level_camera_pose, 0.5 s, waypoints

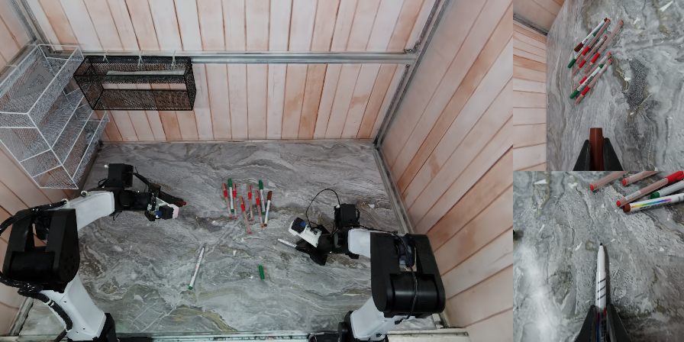R 138 862 410, -64 72 27, 39 0 92, 11. L -241 776 515, 79 52 31, -20 71 -67, 12. Camera 878, 0 77 64, 100 0 0
R535715352436572527539500592011 L440694379579552531480571433012

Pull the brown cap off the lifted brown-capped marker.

R535711351436572526539502592029 L441695378581552528480569431000
